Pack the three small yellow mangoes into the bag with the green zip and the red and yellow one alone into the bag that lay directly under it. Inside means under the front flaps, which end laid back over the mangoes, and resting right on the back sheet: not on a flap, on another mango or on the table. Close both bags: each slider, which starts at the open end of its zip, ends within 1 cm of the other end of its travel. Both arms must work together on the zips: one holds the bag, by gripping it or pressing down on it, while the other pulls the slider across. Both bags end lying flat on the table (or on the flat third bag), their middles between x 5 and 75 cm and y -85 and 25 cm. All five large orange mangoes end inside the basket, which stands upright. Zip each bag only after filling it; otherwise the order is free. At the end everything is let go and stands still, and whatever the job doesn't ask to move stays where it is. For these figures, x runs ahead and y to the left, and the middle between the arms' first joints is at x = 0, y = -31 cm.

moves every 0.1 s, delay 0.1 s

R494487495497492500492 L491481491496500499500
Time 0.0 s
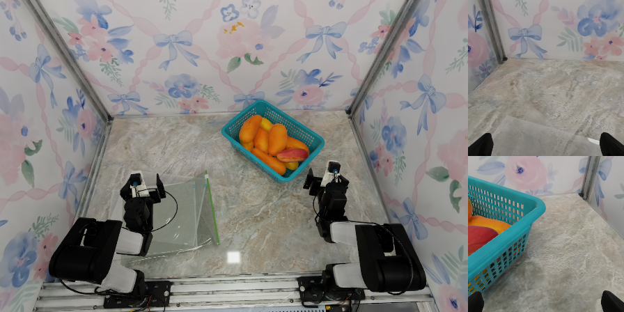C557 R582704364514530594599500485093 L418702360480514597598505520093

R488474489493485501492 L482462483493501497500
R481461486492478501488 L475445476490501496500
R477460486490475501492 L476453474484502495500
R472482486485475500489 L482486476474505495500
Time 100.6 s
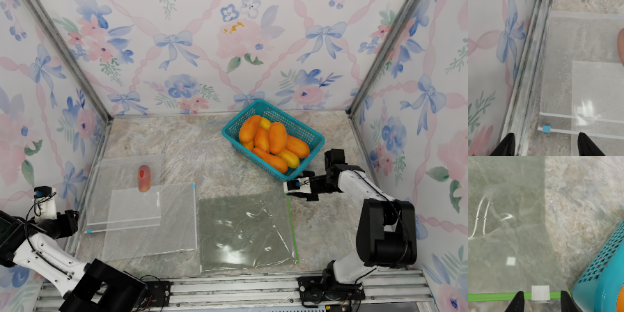C557 R550708351430570514490471595029 L371686320485573567598501520057

R498506499 L505458505510499500500
R498506498 L507459505510499499508
R498505498 L507458505509499498508
R499504499 L506452506510499499500
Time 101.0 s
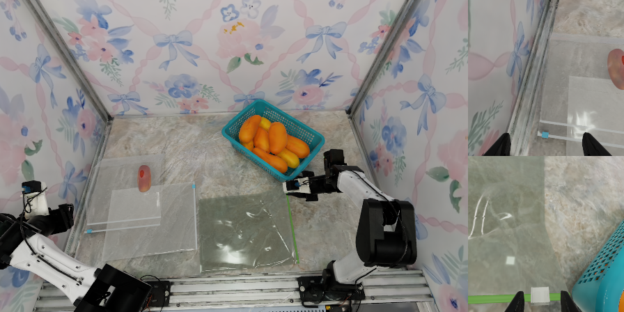C557 R549709350430570514489471595029 L372674320482567572597501523065

L505458506509500500500
L506464504509500500507
L506469504507500499507
L505470504507500499500
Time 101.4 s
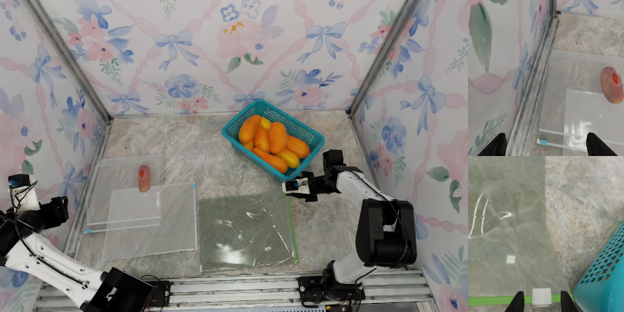C557 R549710350431571514489471595029 L372664321480562576597501525072

L504471504507500500500
L504475504506501500500
L504478503505501500500
L503479503505501500500
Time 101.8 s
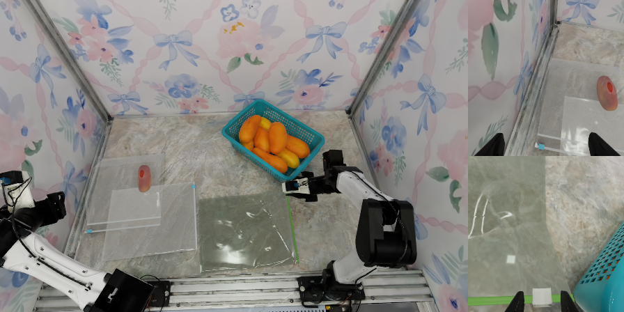C557 R549710350431571514489471595029 L373658321479558578596499527073

L503480504505501500500
L503481504504501501500
L503481504504501501500
L503483503504502501500
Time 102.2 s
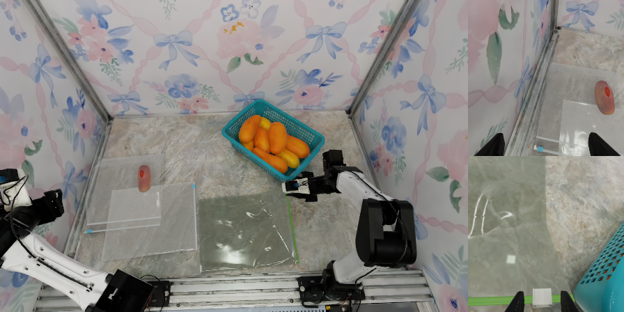C557 R549710350431571514489471595029 L373654322478557579596498528073

L503486503503502501500
L503489503503502501500
L502490503503502501500
L502490503503502501500
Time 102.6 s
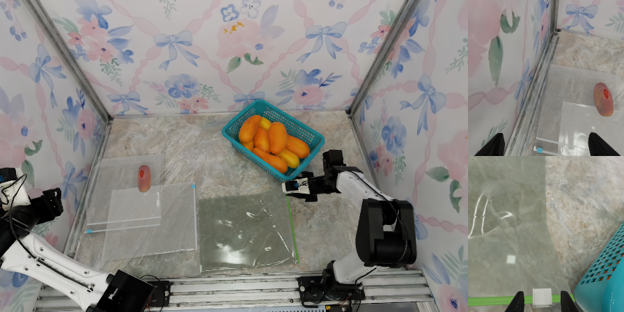C557 R549710350431571514489471595029 L373653322478556580596498528073

L502490503503502501500
L501491503502502501500
L500494502
L500498501
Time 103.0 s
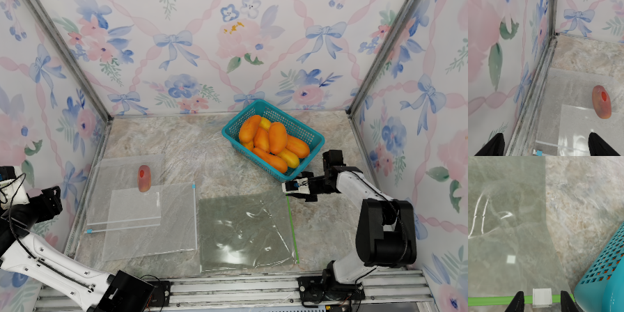C557 R549710350431571514489471595029 L373651322478554581596499527073

L500502501
L499502501
L499502500
hold
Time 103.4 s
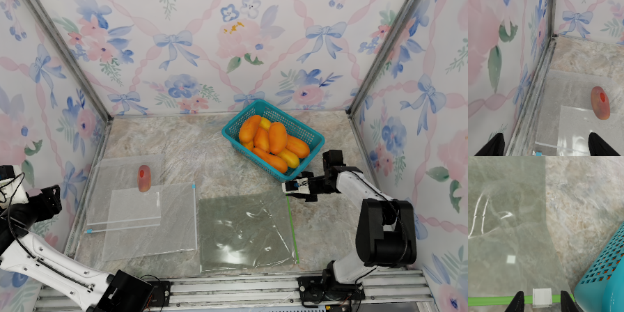C557 R549710350431571514489471595029 L373651322479554582596498526073

hold
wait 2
R499502501497499500500
R498505501494498500500
R497506502492498500500
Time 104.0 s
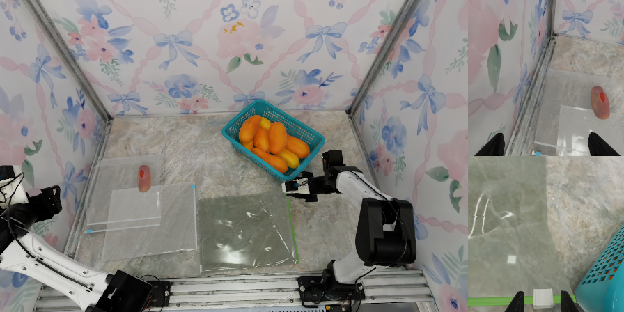C557 R549711350431571512489473596029 L373651322479554582596498526073

R497502504492498499500
R498498504496498499500
R500497503
R501497502499500499471
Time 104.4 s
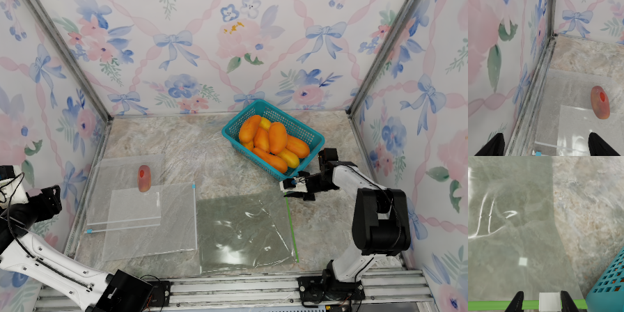C557 R548713351431572505487481597029 L373651322479554582596498526073

R502496502500500499471
R502496503500500499487
R502496504501500499487
R502497504501500499487
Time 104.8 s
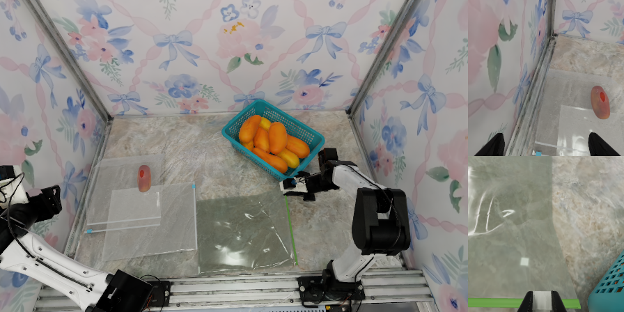C557 R548713351431572504487482597014 L373651322479554582596498526073

R502494497500501500490
R502490491500502501490
R502484487500504502490
R502478485501504503490
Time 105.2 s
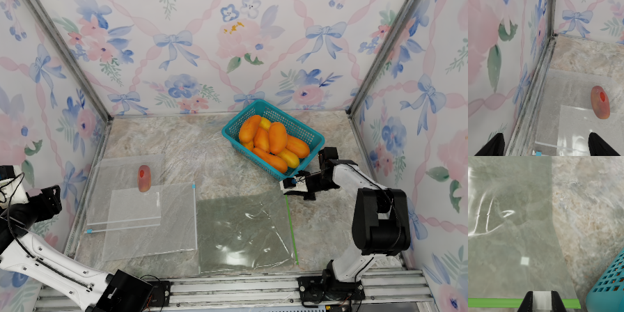C557 R548711350431572504487482597014 L373651322479554582596498526073

R501470486500505504490
R500466490499506505490
R498461492498506507490
R497456495499506508490
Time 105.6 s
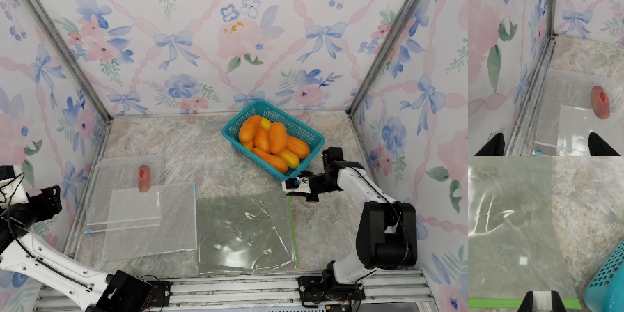C557 R548703346431572507490481598014 L373651322479554582596498526073

R497464497500505507490
R498476497500504506490
R498487497499503505490
R499490499499502505490
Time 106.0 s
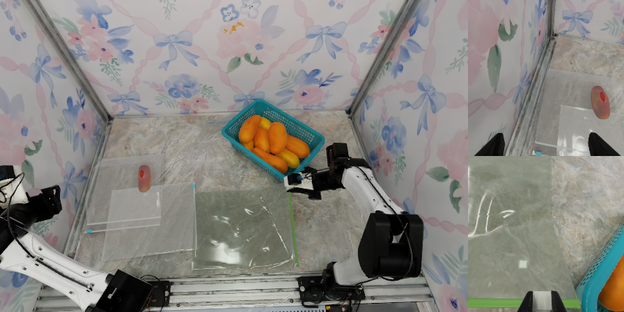C557 R548697346429570509493481598014 L373651322479554582596498526073

R499490500500502504490
R499490501501502504490
R499491501502501504490
R499493501502501503490
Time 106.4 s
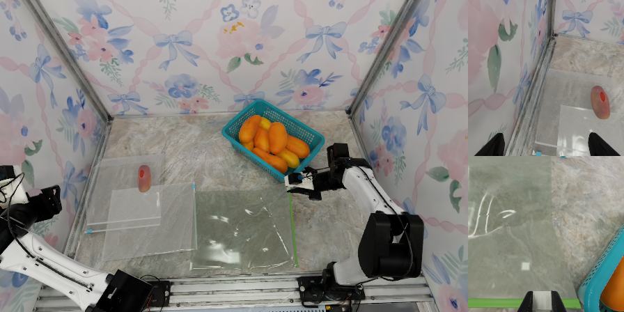C557 R548696346428569508495482598014 L373651322479554582596498526073

R499495501
R499498501
hold
hold
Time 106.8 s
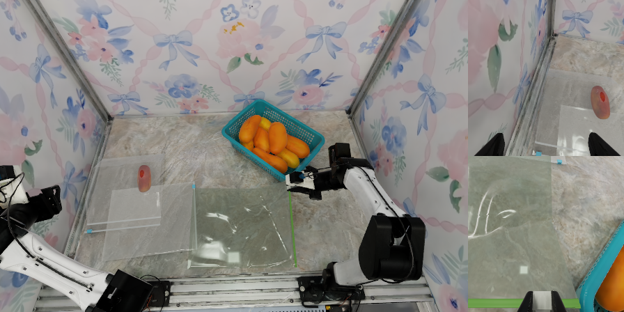C557 R548694346426567510496481598014 L373651322479554582596498526073

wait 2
R495479495500507500490
R489456489500514501490
R485441482500520502490
R482440478498523503490
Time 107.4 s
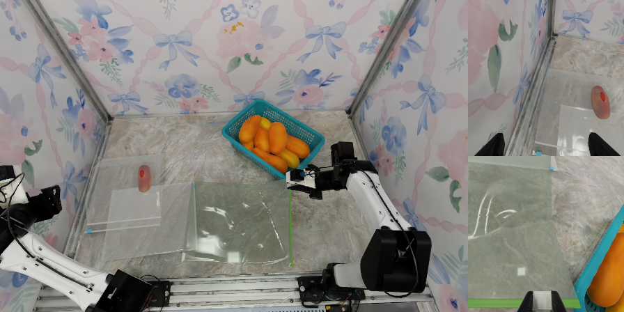C557 R546686344426565517503478598014 L373651322479554581596498526073

R488461484492526503490
R495479492489529503490
R499489499488531503490
R501492501489533503490
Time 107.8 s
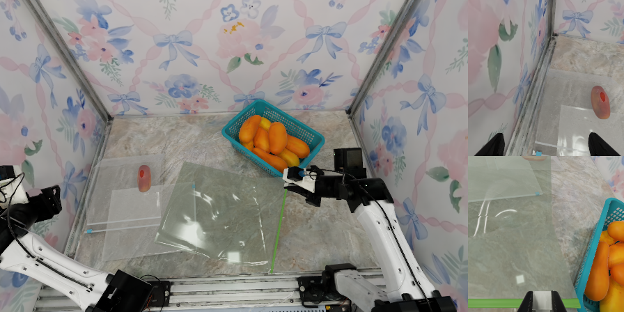C557 R540669335428562531524481595014 L373651322479554581596498526073

R501492500491533503490
R501490501492534502490
R502488502493535502490
R504486503494536502490
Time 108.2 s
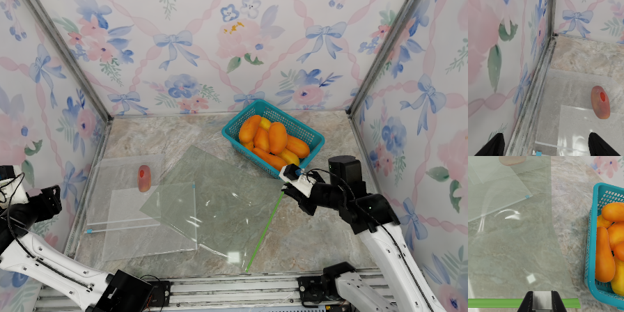C557 R537665329434563541547491588014 L373651322479554581596498526073

R506481505495537503490
R508476505497538503490
R510475505497539503490
R511475504497540503490
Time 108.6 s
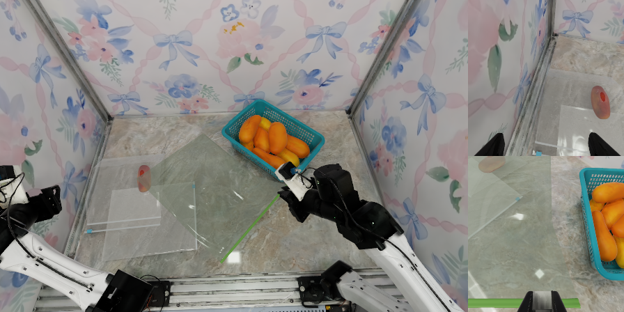C557 R534660325444566551567499574014 L373651322479554581596498526073

R512477505497539503490
R513477505498538504490
R514481507498532510490
R514483507498525516490
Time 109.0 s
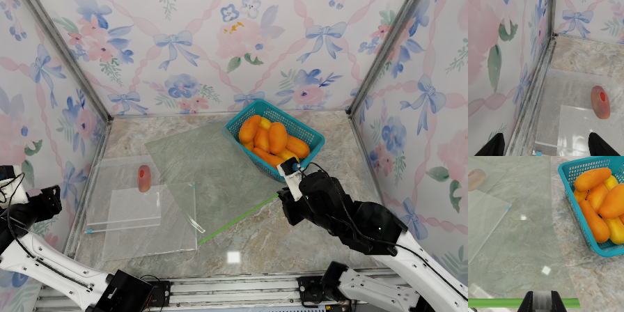C557 R532653321456568559584507554014 L373651322479554581596498526073

R512484506498519522490
R507480505500514525490
R500480503499510527490
R494482504499508527490
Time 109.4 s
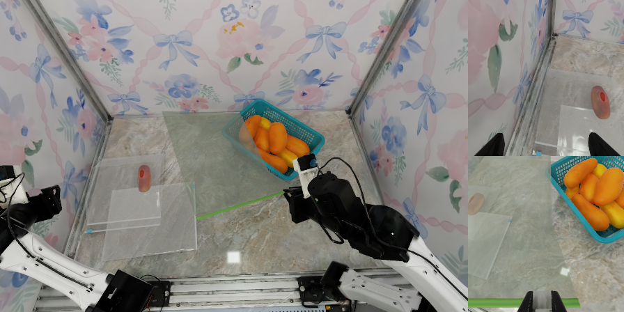C557 R536649320454563562588527538014 L373651322479554581596498526073

R491482505499507528490
R491481505499506528490
R492478506500506529490
R492476506500506530490
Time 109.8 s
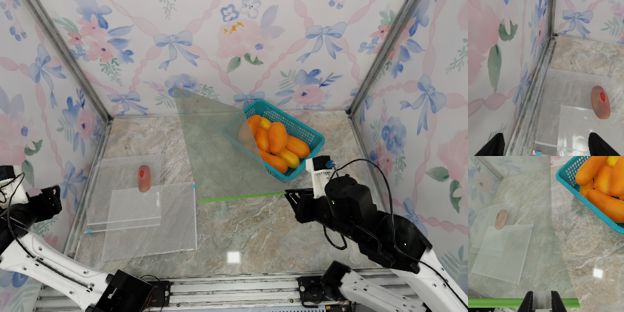C557 R536647318443554562581551530014 L373651322479554581596498526073

R491475506500506530490
R492474505501506530490
R492474506500506529490
R494473507500507530490
